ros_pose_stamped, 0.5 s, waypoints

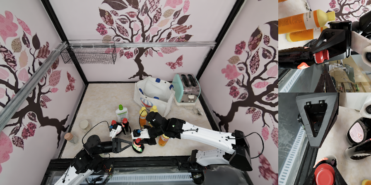R 96 43 187, -15 72 -68, 98 20 0, 28. L 72 94 205, 12 -99 -9, -17 -11 98, 0. Camera -107 49 856, 64 -2 -76, -3 -100 0
right_pose: {position: {x: 0.0965, y: 0.0435, z: 0.1866}, orientation: {x: -0.577, y: -0.710, z: -0.254, w: 0.313}}
right_gripper: {position: 0.0284}
left_pose: {position: {x: 0.0722, y: 0.0939, z: 0.2054}, orientation: {x: 0.738, y: -0.023, z: 0.100, w: 0.667}}
left_gripper: {position: 0.0000}

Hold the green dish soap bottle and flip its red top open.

right_pose: {position: {x: 0.0954, y: 0.0405, z: 0.1786}, orientation: {x: -0.578, y: -0.711, z: -0.249, w: 0.312}}
right_gripper: {position: 0.0000}
left_pose: {position: {x: 0.0772, y: 0.0943, z: 0.2055}, orientation: {x: 0.739, y: -0.008, z: 0.111, w: 0.665}}
